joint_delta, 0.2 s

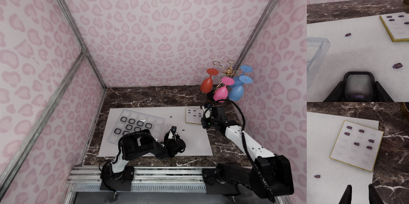R joints 9 70 42 -26 -2 -2, 313 -250 112, 56 12 -82, 21 -98 -1, 27. L joints -70 119 48 28 -51 -35, 262 -44 19, 88 -16 -45, -18 -98 -1, 48. Camera -117 36 887, 60 6 -79, 4 -100 -5

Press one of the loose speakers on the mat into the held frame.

R493501489517497492503 L498499497498498500496
